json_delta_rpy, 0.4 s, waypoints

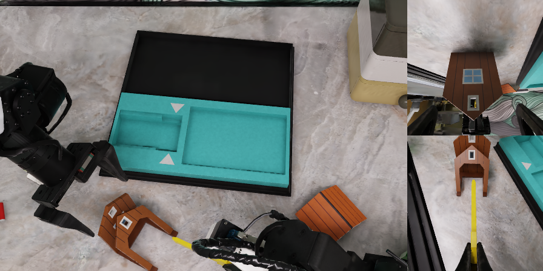R 123 -46 100, 30 64 -71, 91 -42 0, 6. L 215 150 104, -25 -57 -78, 91 -42 1, 92. Camera -24 -11 731, 50 1 -87, 1 -100 -1

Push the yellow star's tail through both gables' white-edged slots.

{"right": {"position": {"x": -0.9, "y": -2.0, "z": -2.2}, "rotation": {"roll": -0.7, "pitch": 0.3, "yaw": 0.0}, "grip": 0.00}, "left": {"position": {"x": 0.0, "y": 3.3, "z": -3.4}, "rotation": {"roll": 1.5, "pitch": 0.3, "yaw": -0.4}}}
